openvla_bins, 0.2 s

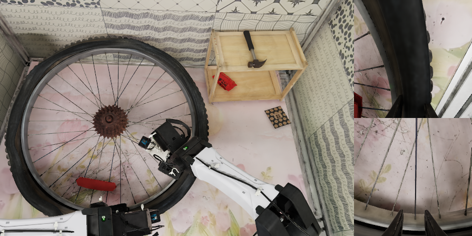R -21 135 814, -21 20 96, 45 -85 28, 31. L -160 306 759, 1 25 97, 19 95 -25, 28. Camera 881, 4 -47 -88

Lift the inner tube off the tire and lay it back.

131 136 144 128 128 128 88 128 128 128 128 128 128 63
